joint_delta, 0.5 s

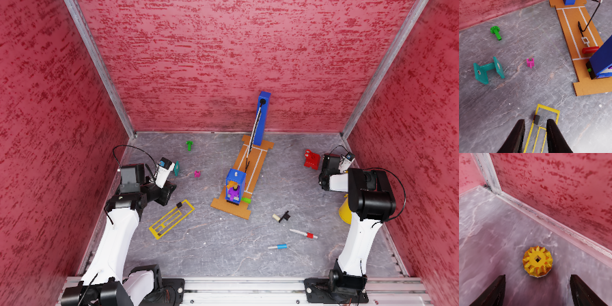R joints -7 121 60 21 37 27, 475 -467 36, 54 -68 -49, -78 -62 0, 65. L joints 7 62 46 -32 26 25, 307 269 182, 66 -36 -66, -48 -88 0, 22. Camera -127 61 893, 64 -1 -77, 0 -100 1

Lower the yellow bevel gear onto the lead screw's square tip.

R476550539519480484501 L500500500500500500499
